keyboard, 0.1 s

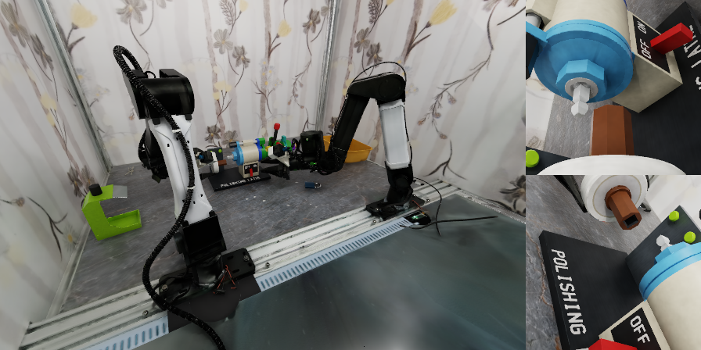R 5 344 694, -97 20 16, 1 -61 79, 33. L -186 336 686, 70 27 66, 23 79 -57, 63. Camera 430, 0 48 88, 100 0 0

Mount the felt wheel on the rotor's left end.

L> a1 w2 x40
